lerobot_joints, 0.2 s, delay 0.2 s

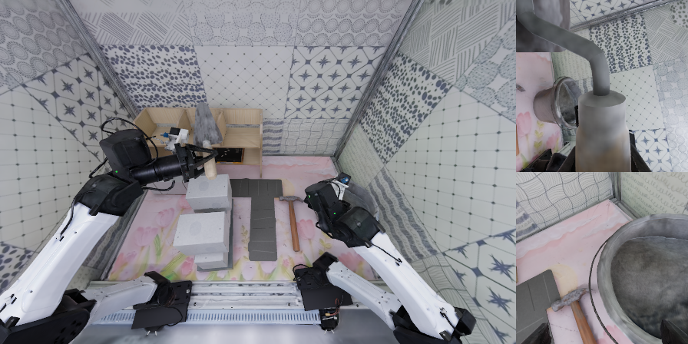R joints 27 43 57 -64 43 50, 216 -318 272, 73 -37 -58, -54 -83 -15, 79. L joints -31 70 88 -30 36 -65, 266 51 462, 39 -91 -17, -19 -26 95, 29. Camera -75 -44 804, 63 -6 -78, -10 -100 0
{"right_j1.pos": 27.5, "right_j2.pos": 43.3, "right_j3.pos": 56.8, "right_j4.pos": -64.0, "right_j5.pos": 43.4, "right_j6.pos": 50.4, "right_grip.pos": 89, "left_j1.pos": -30.9, "left_j2.pos": 69.8, "left_j3.pos": 87.7, "left_j4.pos": -30.1, "left_j5.pos": 36.0, "left_j6.pos": -64.8, "left_grip.pos": 33}

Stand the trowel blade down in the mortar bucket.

{"right_j1.pos": 39.9, "right_j2.pos": 37.8, "right_j3.pos": 51.3, "right_j4.pos": -50.1, "right_j5.pos": 54.8, "right_j6.pos": 30.9, "right_grip.pos": 90, "left_j1.pos": -34.7, "left_j2.pos": 73.7, "left_j3.pos": 89.2, "left_j4.pos": -35.9, "left_j5.pos": 51.9, "left_j6.pos": -57.8, "left_grip.pos": 0}
